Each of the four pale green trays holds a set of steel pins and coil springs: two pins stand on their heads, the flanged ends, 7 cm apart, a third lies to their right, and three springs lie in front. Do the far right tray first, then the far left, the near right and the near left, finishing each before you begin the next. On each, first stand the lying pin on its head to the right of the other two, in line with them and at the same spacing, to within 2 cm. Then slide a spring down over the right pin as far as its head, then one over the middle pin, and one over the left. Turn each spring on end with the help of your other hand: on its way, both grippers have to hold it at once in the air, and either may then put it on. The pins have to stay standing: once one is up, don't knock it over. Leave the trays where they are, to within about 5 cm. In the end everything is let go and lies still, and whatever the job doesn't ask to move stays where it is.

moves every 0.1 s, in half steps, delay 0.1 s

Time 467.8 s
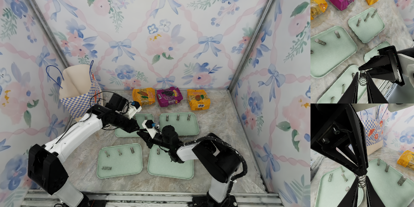C549 R471682357411512543544509589016 L472675358552583520574468441017

L498500501501500502484
L500500500501500502484
R504498499502500499515
R508498498502500499515
R526500488502500499513
R544500480
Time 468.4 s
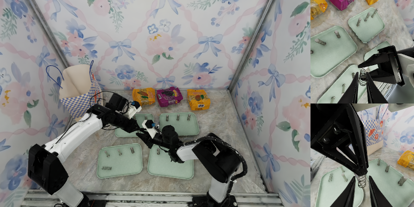C549 R470681357410512542544509590030 L471675358552583520574468441016

R567502467501500489500 L480506498496486499490
R583496463503500482500 L460512493491474498490
R573496464506498477500 L436520482487468498490
R559512466502496472500 L418520477488464495490
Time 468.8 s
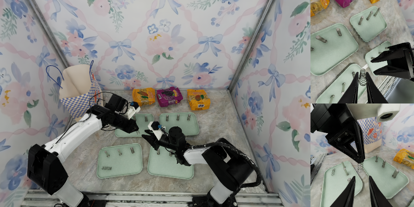C549 R480679353411514543545507589030 L469677357550584520577467446016

R543534470496496472500 L427508480492468494490
R528548475491496476500 L429506480494470493490
R519546480490498482500 L431510479494472493490
R514540485492498488500 L430516475492474494490
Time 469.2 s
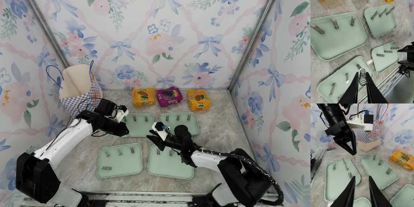C549 R485678351412520542544501590030 L456680354547586523585464461016

R513530488495500491500 L427516474493474492490
R511522488496500493500 L429516471491474492490
R512520490496500495500 L433518470491476492490
R510514493 L448526472491476492490
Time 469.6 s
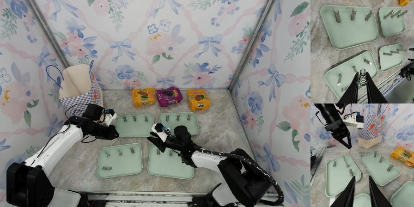C549 R486681350412524541543502590030 L442683352543586526589462476016

R505506496 L462536470491480492490
L473538473491482492490
L480530481496484493490
L486518489500486492490
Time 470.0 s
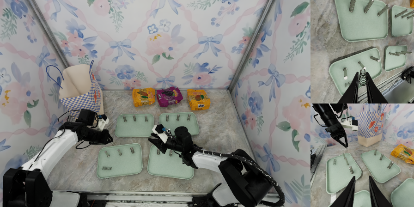C549 R487682349413526541543502590030 L435689348541588525591460488016

L496514493500486492490
L503512495500486494490
L507514494498484494490
L507516494498484494490
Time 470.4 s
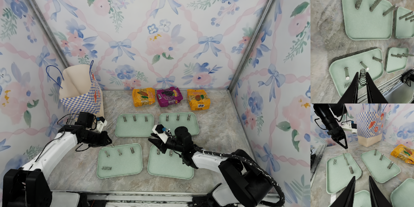C549 R487682349413526541543502590030 L433692347541588526591459494016

L505518494499484496490
L505518494499484496490
L505514494499488498490
L503506495501490498490
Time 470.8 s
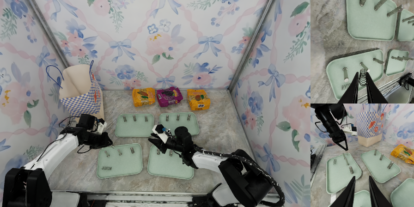C549 R487682349413526541543502590030 L433695347540588526591458501016

L503502497501494498490
L503502495
L502502493
L502502493
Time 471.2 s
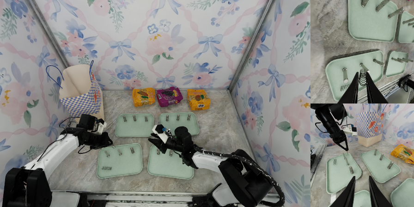C549 R487682349413526541543502590030 L434696347540587527590457503016

L502500493
L503498497
hold
hold
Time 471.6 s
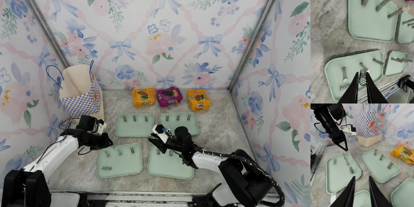C549 R487682349413526541543502590030 L434696347540587528590457504017

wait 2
L505502496
L509502495
L513502494
L513502496
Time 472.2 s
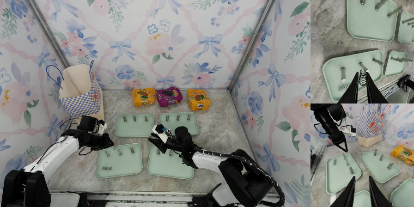C549 R487682349413525541543502590030 L435696346541587528590457504017

L513502496
L513502496
L508500498
hold
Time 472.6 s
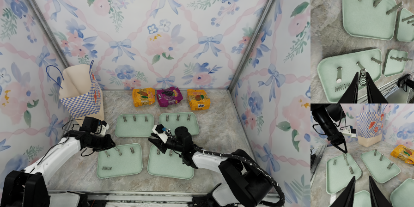C549 R487682349413525541543502590030 L438696345541587527590457503017

hold
hold
hold
hold
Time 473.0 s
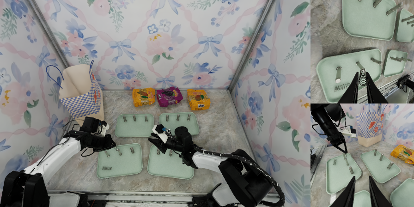C549 R487682349413525541543502590030 L438696345541587528590457504017

L502500499
L506500498500502500490
L510500497
L510500497500504500490
L509500495
L509500495500504500490
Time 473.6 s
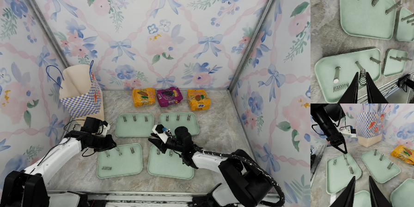C549 R487682349413525541543502590030 L439696344541587527590457503017

L506500498
hold
hold
hold
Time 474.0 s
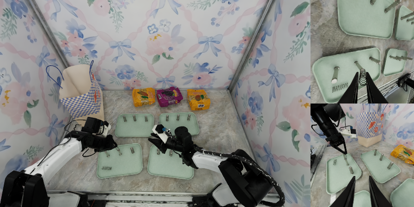C549 R487682349413525541543502590030 L440696344541587527590457502017

L504500501508516506490
L506502500516530510490
L508502500521542515490
L506500500524550516490
L506500500524552518490
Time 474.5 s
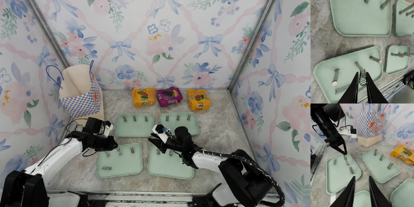C549 R487682349413525541543502590030 L441697344541587527591461488017

L506500500526554517490
L508498500526556517490
L508498498526556517490
L508498498526556517490
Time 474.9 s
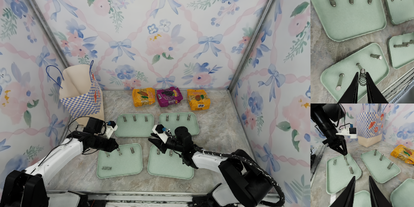C549 R487682349413525541543502590030 L442697343541587527588470462017

L508500498527556519490
L507500496529556519490
L507498496528556517490
L505500494528556517490
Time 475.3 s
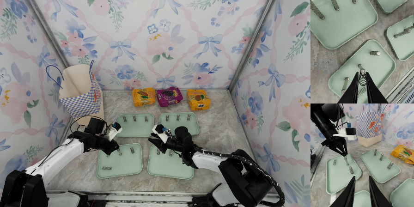C549 R487682349413525541543502590030 L443697343541588526577483438017

L505500496528556517490
L505502494521542513490
L503504497513526509490
L502508499507514504490
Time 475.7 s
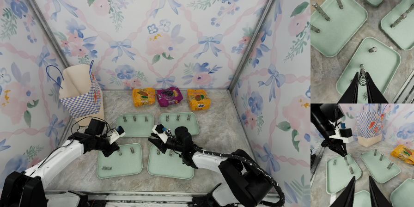C549 R487682349413525541543502590030 L443697342541587527561495421017

L501512502505508503490
L501518502502506501490
L501522502
L502528501
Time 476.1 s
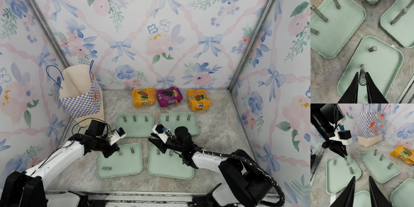C549 R487682349413525541543502590030 L443699342540587527559498419017

L503534503
L503528503
L501526504
L503522503
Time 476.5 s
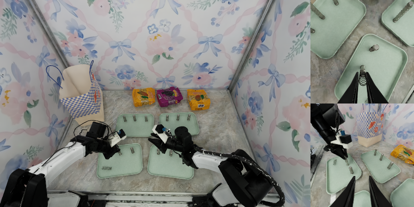C549 R487682349413525541543502590030 L443702342540587527558498419017

L503526503
L502522501
L501520502
L501520502
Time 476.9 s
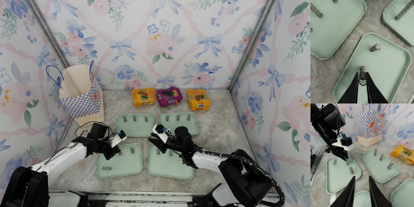C549 R487682349413525541543502590030 L443705342540587527558498419017

L501524502
L501522502
L501516502
L501510502
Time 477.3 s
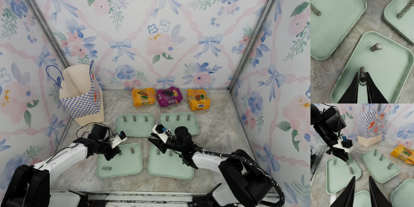C549 R487682349413525541543502590030 L443707342541587527558498419017

L501508502
L500508500
L500506500
hold
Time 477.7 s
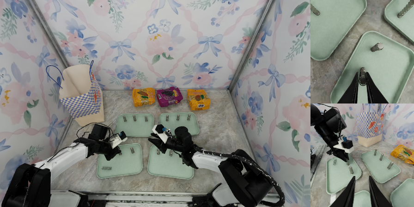C549 R487682349413525541543502590030 L443708342540587527558499418017

hold
hold
L502500499499500498520
L502500499499500498520
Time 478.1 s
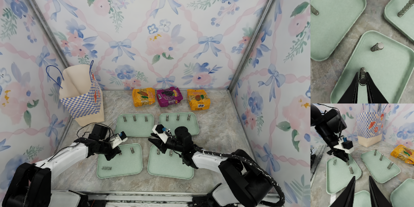C549 R487682349413525541543502590030 L443708342540587527557499418018

L502500499499500498517
hold
hold
hold
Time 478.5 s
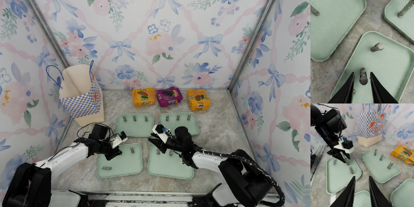C549 R487682349413525541543502590030 L443708342541587527557499418035

hold
hold
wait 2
R500500500542490479500 L499480498
R500500500582478461500 L499460498
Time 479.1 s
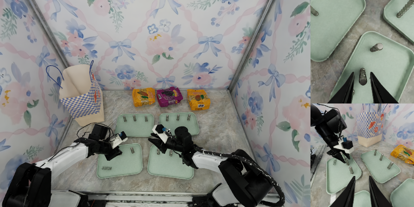C549 R487682349413525541543500590030 L444708342541587527557498418035

R502500501615470445500 L496430495501508502500
R502500501632466438500 L495400497502516501500
R500500500602474451500 L495416497504516501500
R499500498608472449500 L476436470499528504500
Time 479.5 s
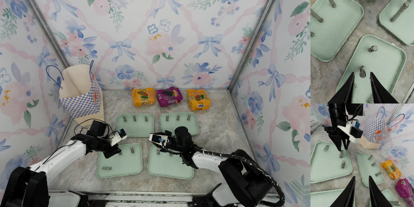C549 R487682349413525541524449583030 L444700343542587526554499416035

R500500500617470444500 L460454443494538508500
R502500501634466437500 L445460429496548507500
R502500501641464433500 L443464423500556506500
R500500500606472449500 L461476434499546504500
